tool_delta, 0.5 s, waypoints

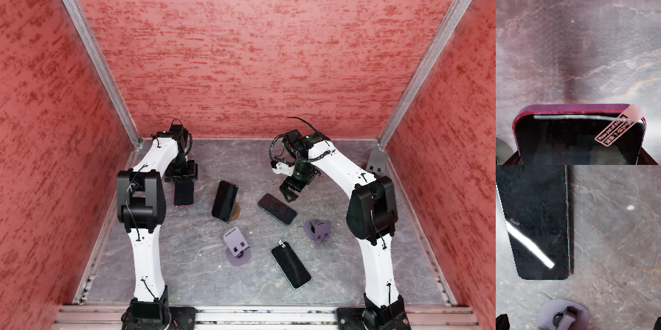R 174 769 511, -1 100 2, 64 -1 77, 95. L -239 801 576, -2 99 10, 99 1 11, 72. Camera 881, 0 78 63, 100 0 0

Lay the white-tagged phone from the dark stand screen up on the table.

R500500500500500500501 L485505542499489503474
